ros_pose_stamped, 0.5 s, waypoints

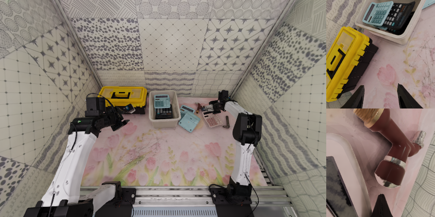R 585 -334 34, 53 12 -84, 82 18 55, 0. L 326 264 274, 64 -32 -70, -74 -50 -45, 50. Camera -44 60 799, 63 0 -77, 0 -100 0
right_pose: {position: {x: 0.5853, y: -0.3340, z: 0.0338}, orientation: {x: 0.600, y: 0.748, z: 0.224, w: 0.176}}
right_gripper: {position: 0.0000}
left_pose: {position: {x: 0.3261, y: 0.2641, z: 0.2743}, orientation: {x: -0.775, y: 0.497, z: -0.388, w: 0.039}}
left_gripper: {position: 0.0503}

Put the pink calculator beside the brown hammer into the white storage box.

right_pose: {position: {x: 0.5248, y: -0.3336, z: 0.0451}, orientation: {x: 0.599, y: 0.744, z: 0.228, w: 0.189}}
left_gripper: {position: 0.0496}
